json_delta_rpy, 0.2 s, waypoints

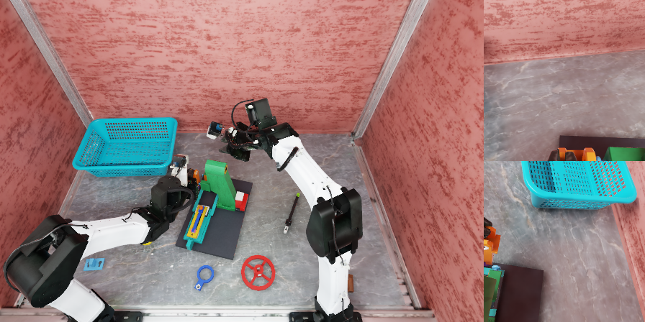R 449 -15 253, 38 69 -61, 91 -16 39, 26. L 408 96 167, 94 -20 -27, -20 -98 2, 6. Camera -123 -66 882, 63 -1 -78, 0 -100 1

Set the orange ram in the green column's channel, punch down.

{"left": {"position": {"x": -0.7, "y": -2.4, "z": -1.4}, "rotation": {"roll": -0.1, "pitch": 0.3, "yaw": -0.1}, "grip": 0.00}}
